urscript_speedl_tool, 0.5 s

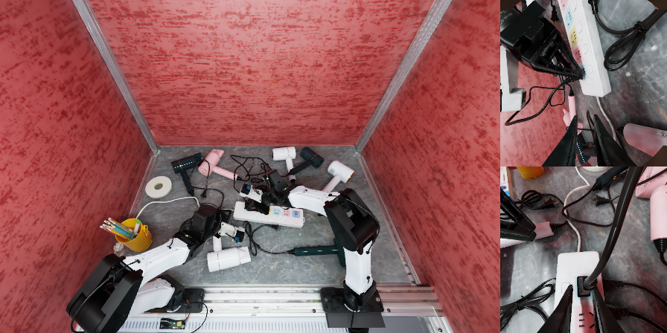R 0 816 432, -69 71 11, 18 3 98, 27. L -88 785 376, 43 58 69, -31 82 -49, 24. Camera 877, 0 78 62, 100 0 0

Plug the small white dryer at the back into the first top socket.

speedl(in_tool([0.002, -0.001, -0.001, -0.01, -0.46, 0.01]), a=5) # right
rq_move(184) # right
speedl(in_tool([0.001, 0.000, 0.000, 0.00, 0.00, 0.00]), a=5) # left
rq_move(191) # left
